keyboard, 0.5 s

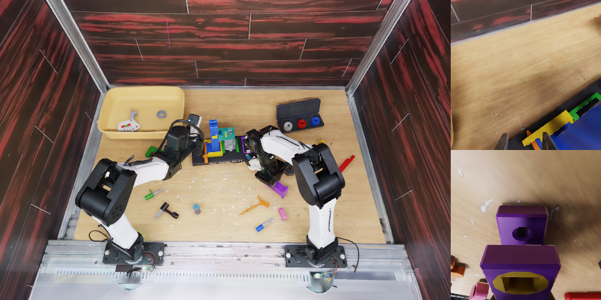R 173 947 385, 28 93 -25, 68 -1 74, 26. L -108 871 561, 36 47 81, 91 2 -42, 28. Camera 981, -1 87 49, 100 1 0

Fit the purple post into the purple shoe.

R> a5 r48 w9 i4 e2 j2 x26
